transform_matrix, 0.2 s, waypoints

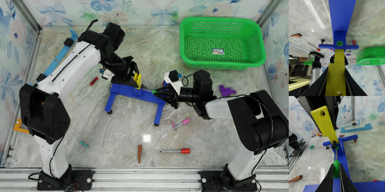R 329 -45 100, 18 95 -24, 93 -25 -28, 14. L 345 37 168, -16 -60 -79, 97 -26 0, 33. Camera -2 0 844, 39 1 -92, 0 -100 -1
right matrix: 0.323 0.928 0.184 0.329 0.169 -0.248 0.954 -0.045 0.931 -0.277 -0.237 0.100; gripper: 0.014
left matrix: 0.208 0.965 -0.158 0.345 0.759 -0.261 -0.597 0.037 -0.617 0.004 -0.787 0.168; gripper: 0.033

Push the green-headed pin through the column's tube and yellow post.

right matrix: 0.312 0.931 0.188 0.328 0.171 -0.249 0.953 -0.044 0.935 -0.266 -0.237 0.102; gripper: 0.000
left gripper: 0.000
